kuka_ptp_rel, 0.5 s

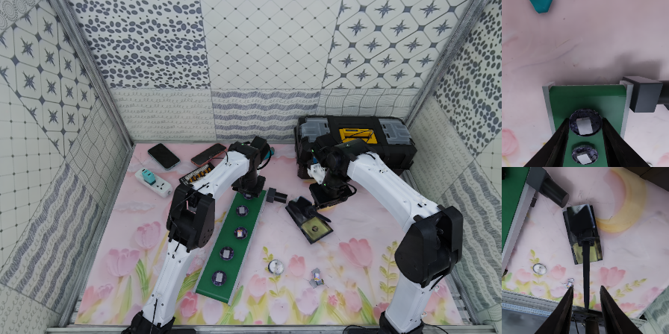R joints 22 106 99 -78 1 4, 336 -162 166, 7 3 -100, 32 -95 0, 34. L joints -30 140 128 -69 -4 -9, 452 61 60, 15 -3 -99, -33 -94 -2, 42. Camera -111 59 887, 64 0 -77, 0 -100 0

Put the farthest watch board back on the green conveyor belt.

R: GRIP(34.4)
L: PTP_REL {A1 0.03, A2 0.01, A3 -0.06, A4 0.07, A5 0.04, A6 0.07}
L: GRIP(31.2)
